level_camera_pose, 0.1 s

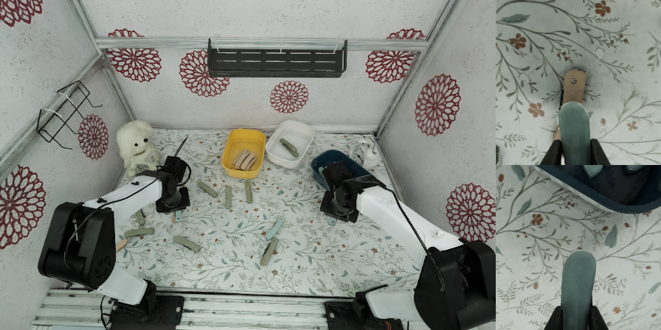R 277 695 369, 16 95 28, 91 -4 -41, 22. L -257 739 418, -11 96 26, 96 4 27, 22. Camera 792, -1 77 63, 100 1 0
R569674342516595528591496459022 L436685355489596526596504527022

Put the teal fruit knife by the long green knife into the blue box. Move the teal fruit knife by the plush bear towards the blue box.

R572667349511595530595499468000 L446679353488594531594501535000
